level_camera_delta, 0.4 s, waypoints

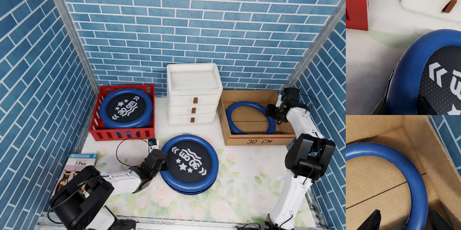R 562 762 609, 23 82 52, 92 -2 -38, 57. L -30 829 386, 29 64 71, 93 -35 -6, 36. Camera 885, 2 79 62, 100 -3 0

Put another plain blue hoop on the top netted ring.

R500497510504496501501 L492495488494501504464
